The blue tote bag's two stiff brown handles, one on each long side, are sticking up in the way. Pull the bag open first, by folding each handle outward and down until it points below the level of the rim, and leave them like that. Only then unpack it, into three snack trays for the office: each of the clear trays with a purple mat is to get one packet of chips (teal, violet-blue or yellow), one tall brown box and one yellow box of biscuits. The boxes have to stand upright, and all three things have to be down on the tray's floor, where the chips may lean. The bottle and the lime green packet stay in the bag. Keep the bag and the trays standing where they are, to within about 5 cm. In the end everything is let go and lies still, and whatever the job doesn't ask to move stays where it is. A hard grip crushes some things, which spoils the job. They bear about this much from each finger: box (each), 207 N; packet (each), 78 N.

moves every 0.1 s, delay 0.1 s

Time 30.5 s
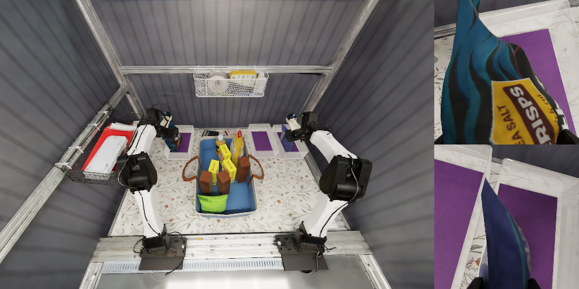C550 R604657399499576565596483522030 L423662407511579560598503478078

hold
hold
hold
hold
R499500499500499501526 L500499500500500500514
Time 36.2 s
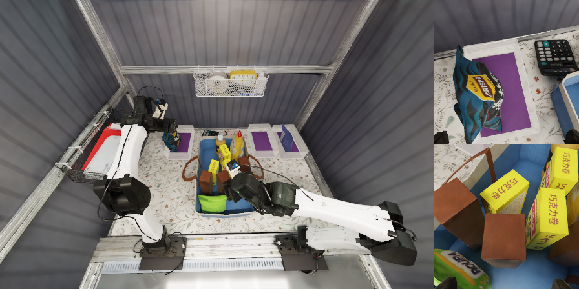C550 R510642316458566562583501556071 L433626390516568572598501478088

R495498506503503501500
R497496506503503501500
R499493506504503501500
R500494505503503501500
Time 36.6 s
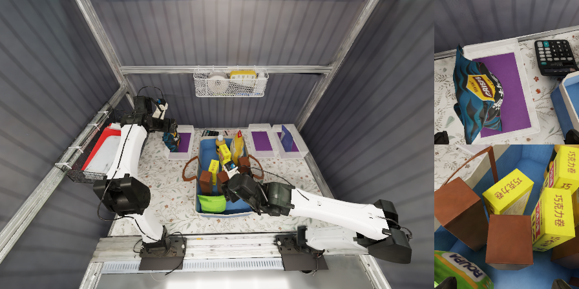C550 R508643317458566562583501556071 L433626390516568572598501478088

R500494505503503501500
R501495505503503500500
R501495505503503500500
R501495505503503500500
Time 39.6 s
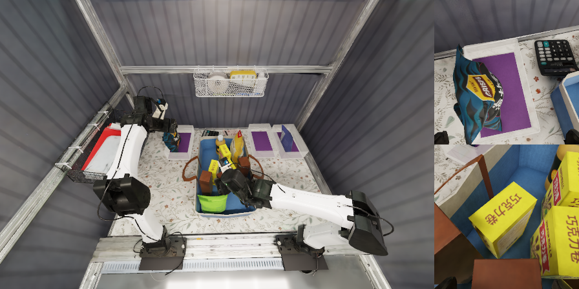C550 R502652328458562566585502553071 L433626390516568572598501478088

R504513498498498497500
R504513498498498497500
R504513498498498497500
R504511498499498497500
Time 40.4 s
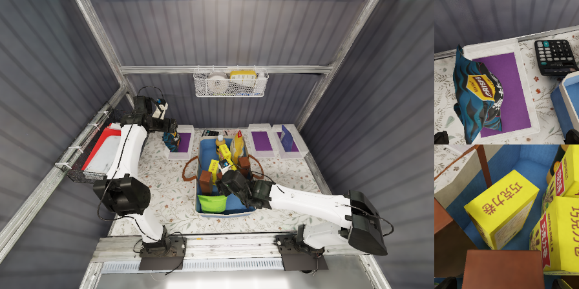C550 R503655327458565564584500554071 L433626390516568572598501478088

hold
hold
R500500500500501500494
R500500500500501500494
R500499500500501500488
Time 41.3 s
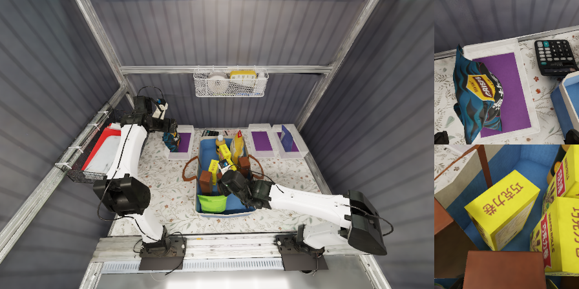C550 R503656327458564564584500554047 L433626390516568572598501478088

R501499501500500500488
R500499500500500500488
R500499500500500500488
R500499500500500500488
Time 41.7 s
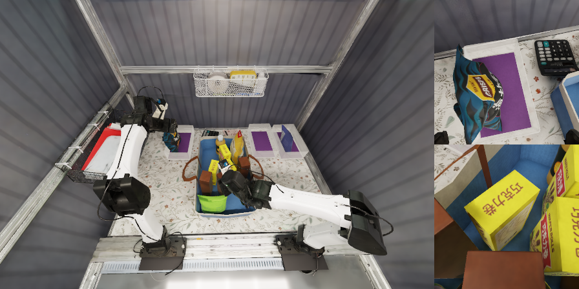C550 R503656327458564564584500554042 L433626390516568572598501478088

R500499500500500500494
R500499500500500500494
R503487498499500498494 L505506490500499500494
R507475496497499496504 L510512480501498500494
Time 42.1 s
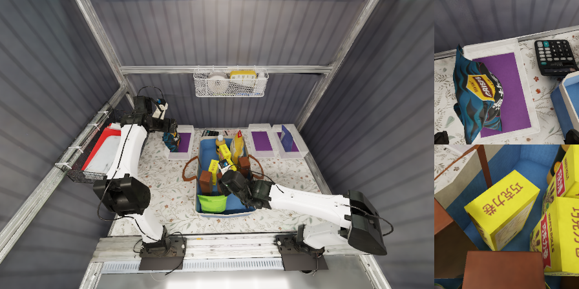C550 R503656327459565564584500554042 L433626390516568572598501478087

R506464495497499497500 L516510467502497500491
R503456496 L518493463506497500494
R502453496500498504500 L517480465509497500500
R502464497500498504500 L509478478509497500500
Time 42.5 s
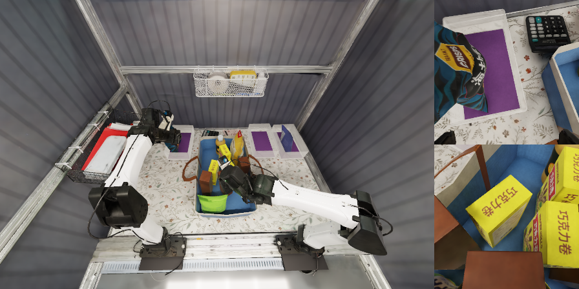C550 R504649327462569562584497555042 L440636379517572567597499477077

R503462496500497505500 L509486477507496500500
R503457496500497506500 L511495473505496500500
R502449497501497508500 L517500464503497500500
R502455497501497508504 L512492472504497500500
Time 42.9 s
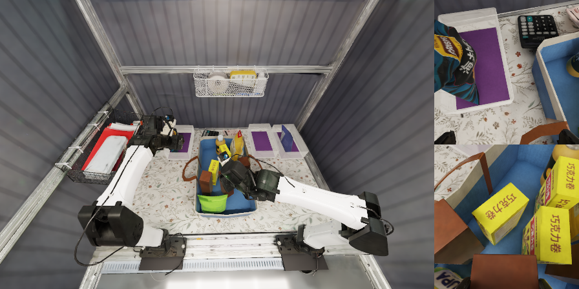C550 R504640326461569560583499556041 L445636370516570570597500478077

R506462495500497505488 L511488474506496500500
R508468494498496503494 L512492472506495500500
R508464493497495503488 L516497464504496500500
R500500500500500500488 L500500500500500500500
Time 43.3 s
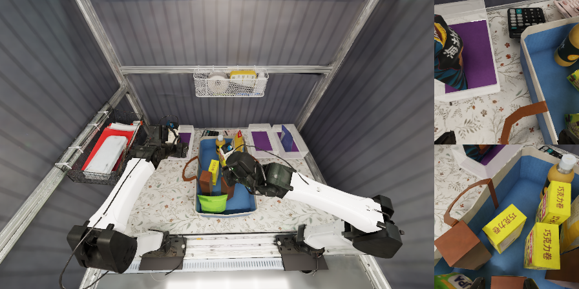C550 R505628326456566561583504556026 L452637360517569571597500477077

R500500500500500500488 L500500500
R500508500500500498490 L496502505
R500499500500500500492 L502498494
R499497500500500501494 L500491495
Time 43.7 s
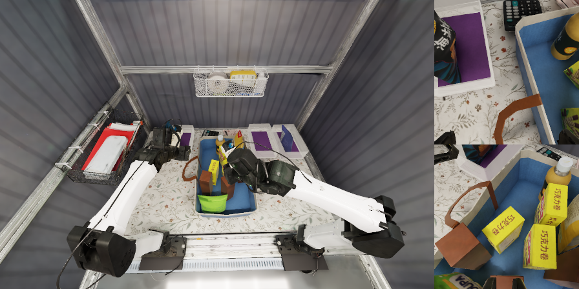C550 R505627327456566561583504556008 L454639359516570569597500477077

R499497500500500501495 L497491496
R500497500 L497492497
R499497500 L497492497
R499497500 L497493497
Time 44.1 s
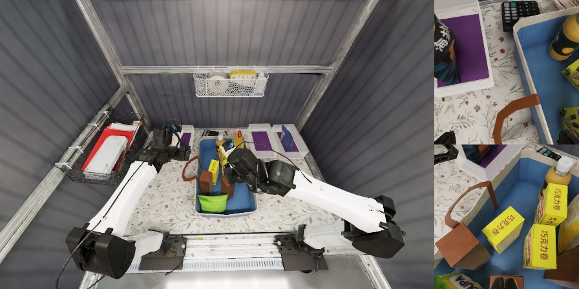C550 R505627327456566561583504556000 L454638358517570570597500477077

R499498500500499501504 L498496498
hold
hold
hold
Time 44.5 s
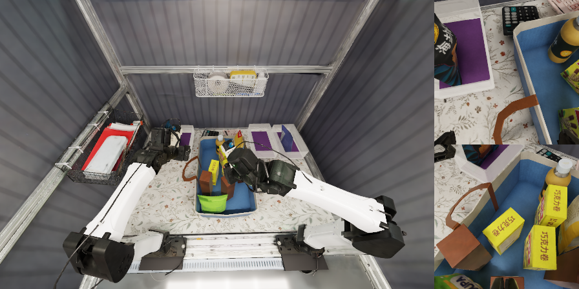C550 R505626327456566561583504556000 L454636358517568571597500477077

hold
R504506491500500499540
R510513483499501498540
R517521474499502497540
R520523470499502497537
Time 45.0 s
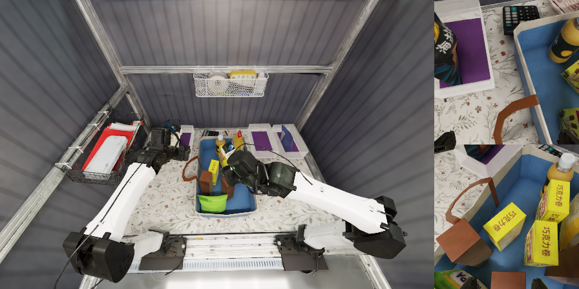C550 R506629324456568559582504556044 L454637358517568571597500477077

R521520473499503498528
R516512485500503499510
R513512488500503499500
R511513489
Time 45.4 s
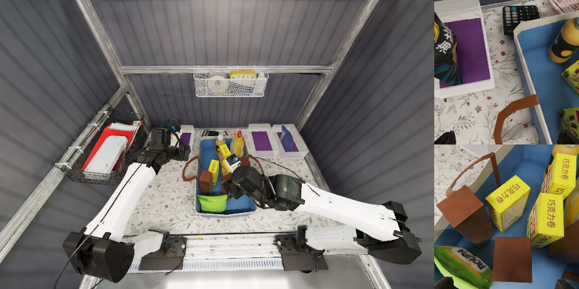C550 R510634316457569558582503557076 L454637358517568571597500477077

R510515487
R508513493501502499500
R506510500
R504509504
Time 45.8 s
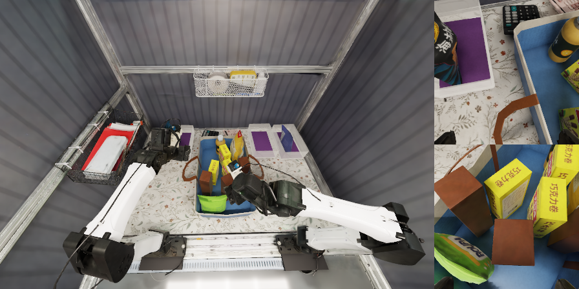C550 R512639312459571557582502557076 L454637358517568571597500477077

R504508505502502500500
R504508505
R503507505501502500500
R504508505
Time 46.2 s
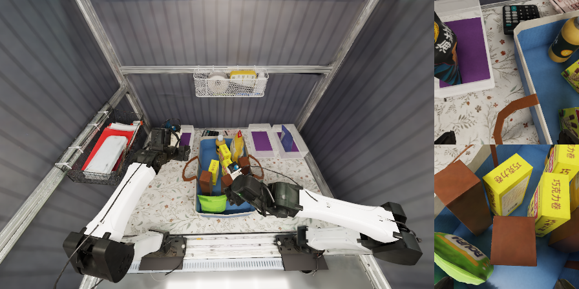C550 R512642312459571557582502557076 L454637358517568571597500477077

R504506504
R503505503
R503504502
R503503502
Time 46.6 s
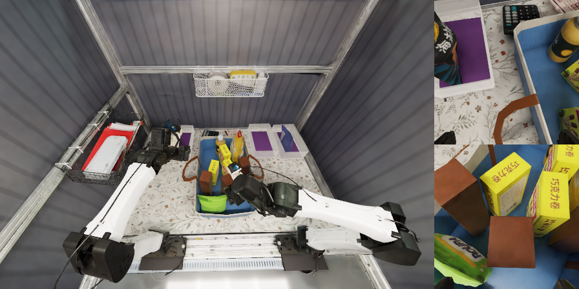C550 R512643313460571557583502556076 L454637358517568571597500477077

R503504502
R503504502
R503503502
R503500502
R502499502
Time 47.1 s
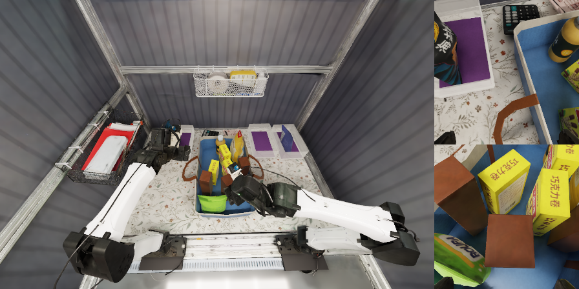C550 R513644313460572557583501556076 L454637358517569571597500477077

R502498501
R501498500
hold
hold
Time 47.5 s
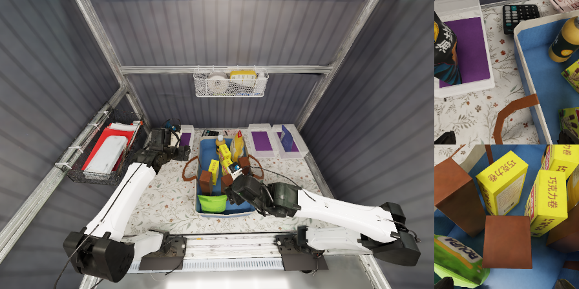C550 R513644314460571558583501555076 L454637358517569571597500477077

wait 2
R495505504
R490510510501499501500
R487519515
R486527516
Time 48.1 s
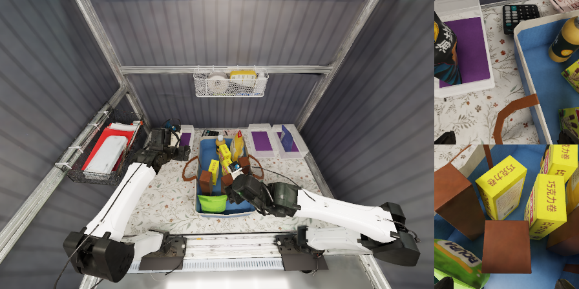C550 R512644315460569560584502555076 L454637358517569571597500477077

R487524511
R487519509
R488515508
R489517508
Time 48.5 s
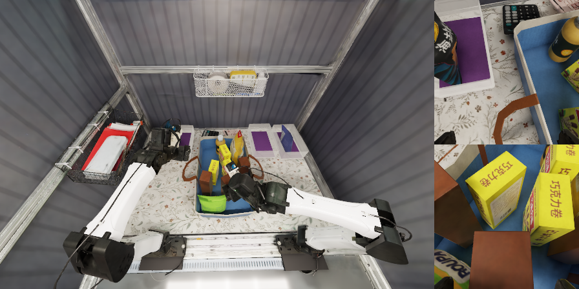C550 R511650319461569560584501554076 L454637358517569571597500477077

R490518506
R491517504498498499500
R492515503
R493515503
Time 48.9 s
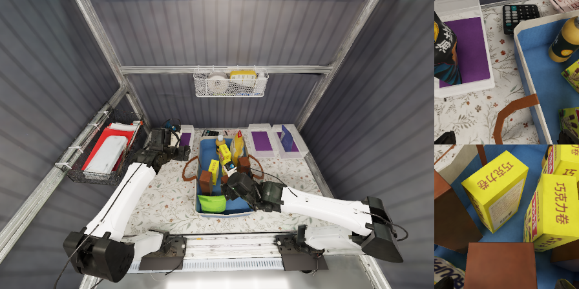C550 R509653321460569561584501554076 L454637358517569571597500477077

R495516503498499498500
R495516503498498498500
R495514501498498498500
R496511501498498498500
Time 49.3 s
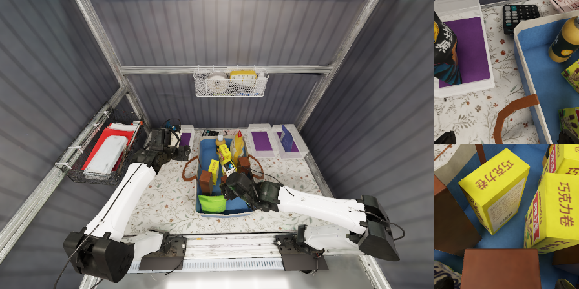C550 R508655323461569561584501554076 L454637358517569571597500477077

R496509500498498498500
R496509499498498499500
R496509499498498499500
R496508499498498499500
R498508499
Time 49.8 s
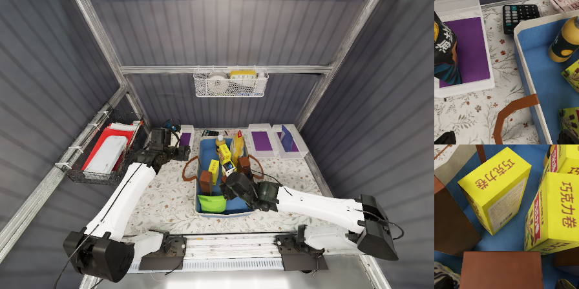C550 R508656323461570560584501554076 L454637358517569571597500477077

R499506499
R500503500
R499501500
hold
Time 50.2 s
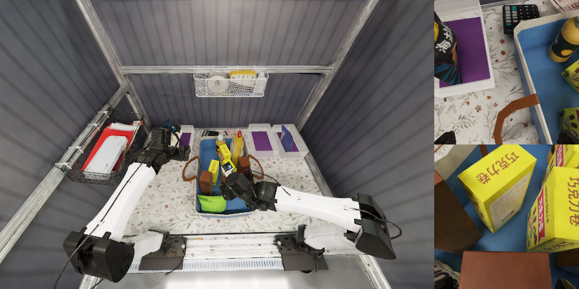C550 R508658323460571559583501555076 L454637358517569571597500477077

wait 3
R500499500500500500494
R500499500500500500494
R500499500500500500488
R500499500500500500488
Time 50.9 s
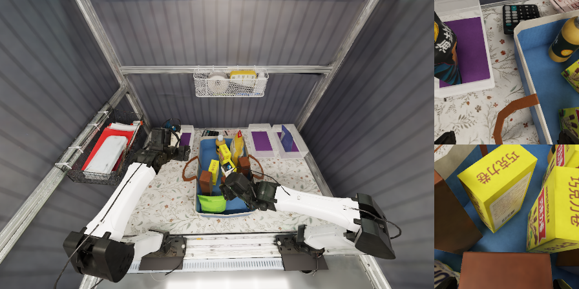C550 R508658323460571559583501555068 L454637358517569571597500477077

R500499500500500500488
R500499500500500500488
R500499500500500500488
R500499500500500500488
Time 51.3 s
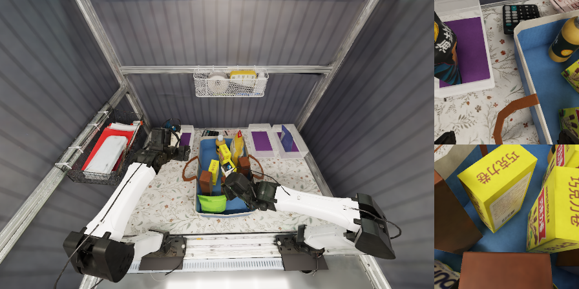C550 R508658323460571559583501555047 L454637358517569571597500477077

R500499500500500500488
R500499500500500500488
R500499500500500500488
R500499500500500500488
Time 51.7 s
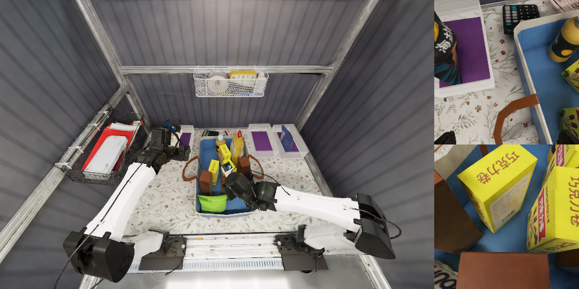C550 R508658323460571559583501555041 L454637358517569571597500477077

R500499500500500500494
R500499500500501500494
R505488497498501497494
R510476495497501495504
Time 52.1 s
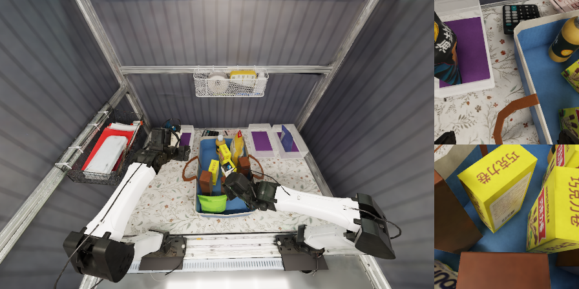C550 R508658322461571558583500555041 L454637358517569571597500477077

R511462495496501495500
R510452497497502498500
R508459497
R512461496497502500500 L502503491499499500500
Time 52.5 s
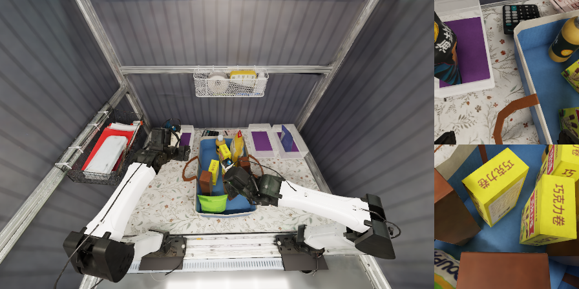C550 R509648322465575556583498556041 L454637358517569571597500477077

R517461495496503499500 L504506481498497501500
R516460496497503500500 L504506478498496500500
R518457497497504501500 L510499471500496500500
R522460495495504499500 L514496467502496500500
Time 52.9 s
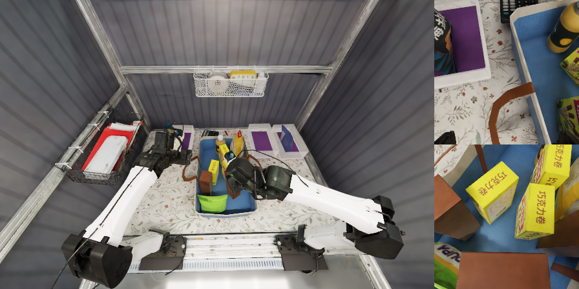C550 R512638321467578553584498555041 L456640353515571569598500478077

R524462495494504499500 L518497465502497500500
R525462498494504499500 L517498464501497499500
R527467499494504498500 L516498465501496499500
R529469501494504498500 L517500464501496500500
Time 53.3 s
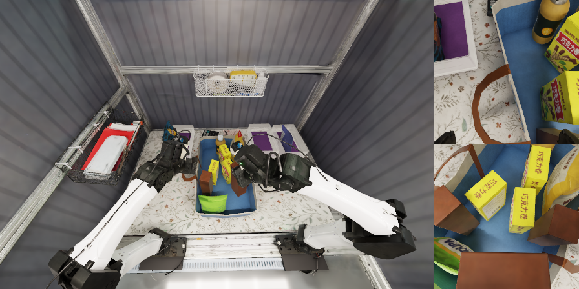C550 R518624321468580551585501552041 L464640342517570570597501476077

R522479499495502498500 L509500475501496500500
R524482502496501499500 L508501476501496500500
R526484506497501498500 L509501474501496500500
R530479512 L518502466501499500500
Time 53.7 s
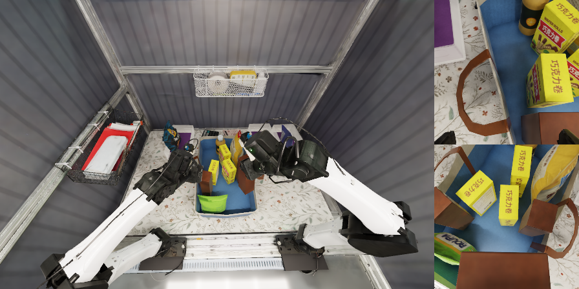C550 R525617322471583548587502548041 L470640333518569570597501475077

R521482509 L510500475
R523485510501500500500 L505501482501496499500
R527489513501500499500 L505501485501496499500
R533486518502501499500 L512501482502499499500
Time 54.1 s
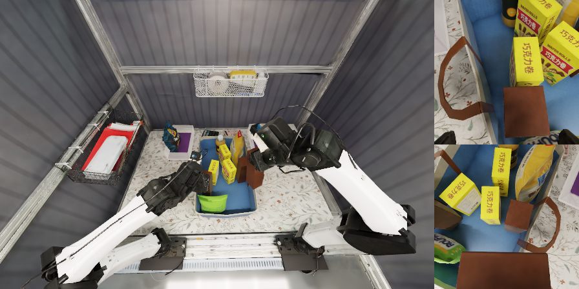C550 R534613327474584548589502545041 L477641324521569569596500471077

R536485522504501499500 L509505487
R535487521504500499500 L502510495501497501500
R534491521504499499500 L498513501501496501500
R523491514504498500500 L499506504502496500500
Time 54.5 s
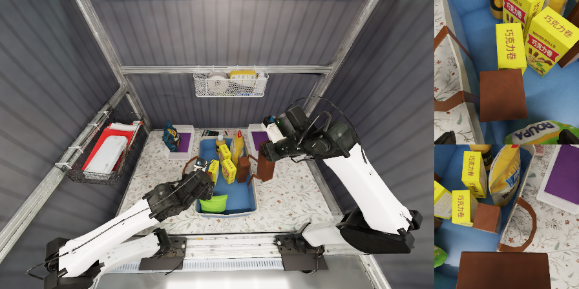C550 R547611335479584550592499540041 L481644320522570568595501469077

R523490514504498500500 L499502504502497499500
R525490516505498500500 L500497504502498499500
R531490520506499500500 L499496503502498499500
R525491518506499499500 L499497503
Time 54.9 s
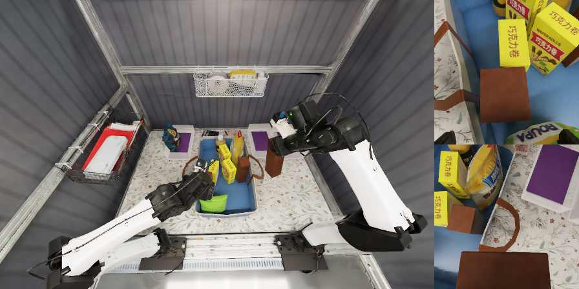C550 R557611341483585550593497537041 L481646320521570568595501470077

R522491519506499499500 L499497502
R523492522507499499500 L499497502
R529492527507500499500 L499498502
R524491524507500499500 L499498501
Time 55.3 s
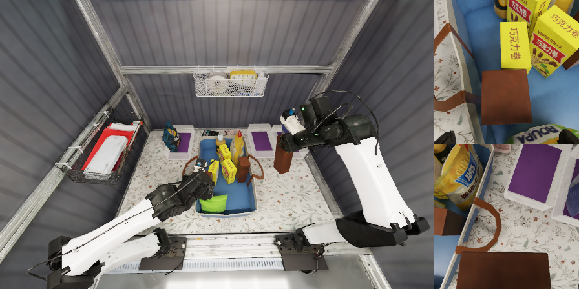C550 R568612345487585551594494534041 L481645320520569569596501471077

R523491525507499499500
R524491526508499499500
R529490528509500499500
R525490525509500498500
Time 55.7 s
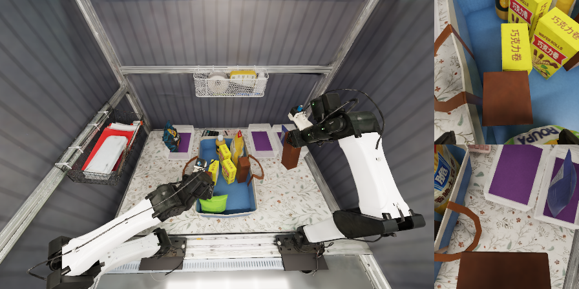C550 R578613352491585552595492530041 L481645321520569570596501472077

R524489526509500498500
R525489528509499498500
R530489531509500498500
R526489527509500498500
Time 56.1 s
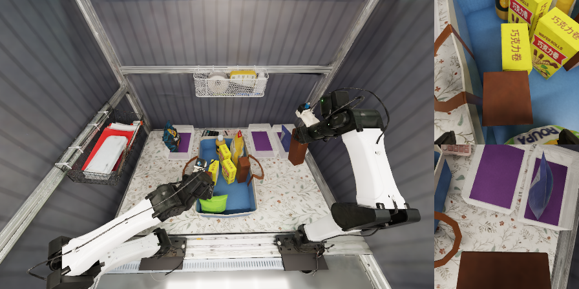C550 R588614358495584553596489526041 L481645321520569570596501472077

R525490528509500498500
R525489529510500499500
R530489533510501499500
R524489528510501499500
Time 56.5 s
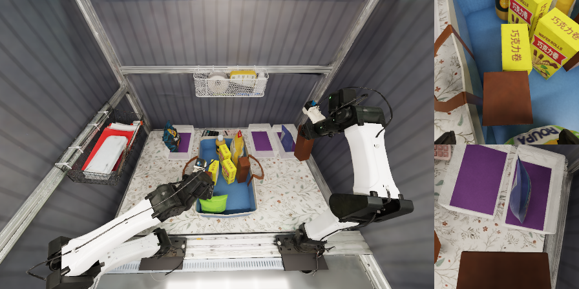C550 R598615365499584555597487522042 L481645321520569570596501472077

R523490530510500499500
R522490532511500499500
R527490538512500500500
R522490532511500499500
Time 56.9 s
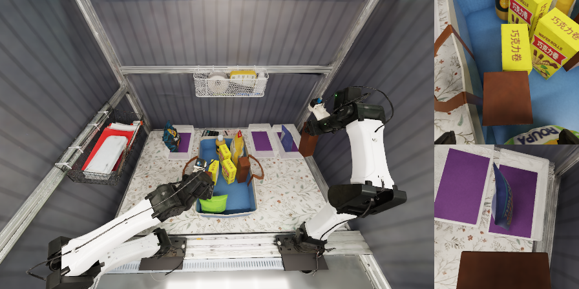C550 R607617372501582557597486519042 L481645321520569570596501472077

R520491534512500500500
R518490537514499501500
R521489544516500502500
R517488536514500501500
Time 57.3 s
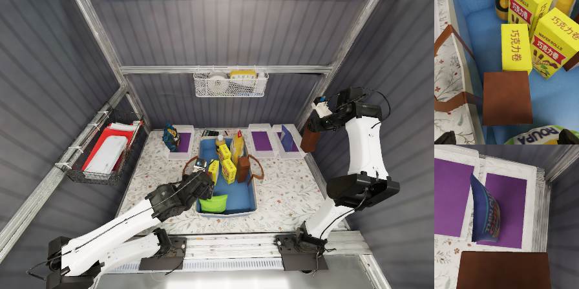C550 R614620380502580560598486516042 L481645321520569570596501472077

R514489538515500502500
R511488541517499504500
R513488549520499505500
R512487542518500504500
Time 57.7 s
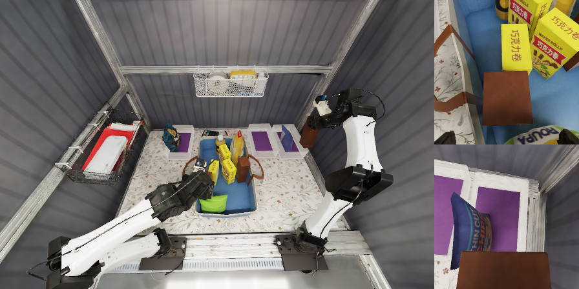C550 R619623390501576565598488514042 L481645321520569570596501472077

R510490541517500504500
R507489540517500505500
R506489540517500505500
R506490537516500505500
